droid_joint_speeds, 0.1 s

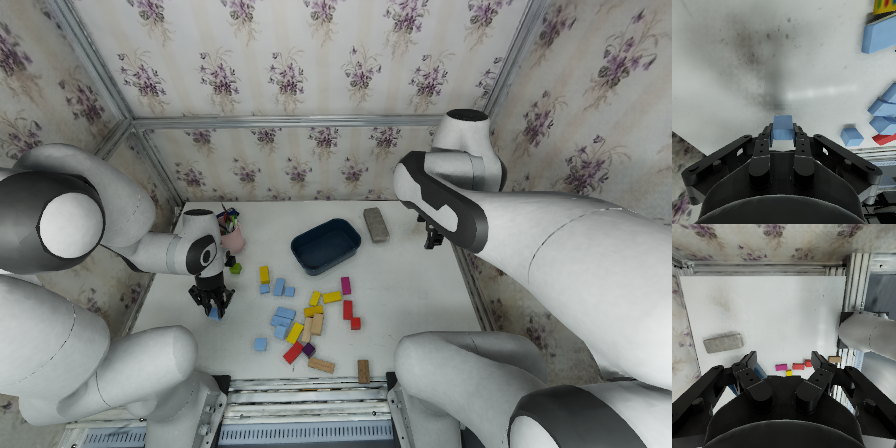R joints -1 -40 0 -154 -1 113 45, 328 -314 309, -3 -2 -100, -100 1 3, 85. L joints 17 -2 -22 -166 1 139 -43, 230 289 57, -42 5 -90, -14 -99 0, 28. Camera -124 -66 895, 64 -2 -77, -2 -100 1

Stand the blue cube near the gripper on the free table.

[0.00, 0.00, 0.00, 0.00, 0.00, 0.00, 0.00, 0.00, 0.24, 0.18, 0.30, 0.35, 0.83, -0.12, 0.52, 1.00]
